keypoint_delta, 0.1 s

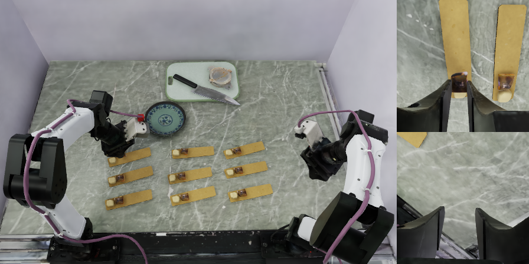R 366 826 377, -30 92 24, 65 1 76, 40. L -229 904 469, 42 91 8, 26 -4 -97, 21. Camera 955, 2 85 52, 100 -3 0

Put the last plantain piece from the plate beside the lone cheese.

R500500500503500503497500497 L498510496500499509503497501
